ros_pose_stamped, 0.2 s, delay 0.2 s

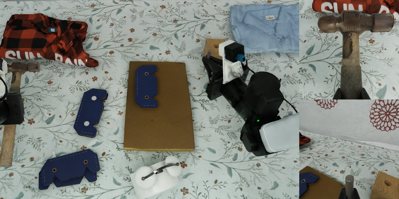R 426 -155 120, 88 47 -12, 47 -88 0, 7. L 325 322 92, 65 7 -75, 6 -100 -4, 23. Camera 3 -1 696, 48 -1 -88, 0 -100 1
right_pose: {position: {x: 0.4262, y: -0.1553, z: 0.1196}, orientation: {x: -0.725, y: -0.180, z: -0.645, w: 0.161}}
right_gripper: {position: 0.0066}
left_pose: {position: {x: 0.3251, y: 0.3220, z: 0.0925}, orientation: {x: -0.936, y: -0.019, z: -0.350, w: 0.031}}
left_gripper: {position: 0.0226}

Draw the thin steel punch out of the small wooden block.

right_pose: {position: {x: 0.4263, y: -0.1555, z: 0.1193}, orientation: {x: -0.725, y: -0.180, z: -0.645, w: 0.161}}
right_gripper: {position: 0.0000}
left_pose: {position: {x: 0.3172, y: 0.3196, z: 0.0360}, orientation: {x: -0.951, y: -0.031, z: -0.308, w: 0.012}}
left_gripper: {position: 0.0000}
